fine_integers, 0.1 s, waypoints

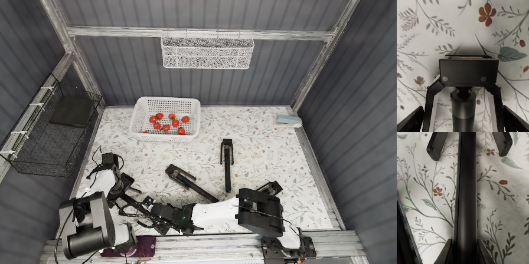R 102 214 19, 22 59 -77, 86 -50 -13, 26. L 203 386 26, 8 14 -99, 86 -51 0, 92. Camera -122 60 912, 60 -2 -80, 0 -100 2
10212,21439,1880,-22891,-12473,-7037,2636,20271,38610,2638,-26479,-15135,-2197,9156

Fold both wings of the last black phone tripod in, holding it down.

10176,21394,1831,-22915,-12374,-7059,1740,20271,38610,2638,-26411,-15070,-2239,8936
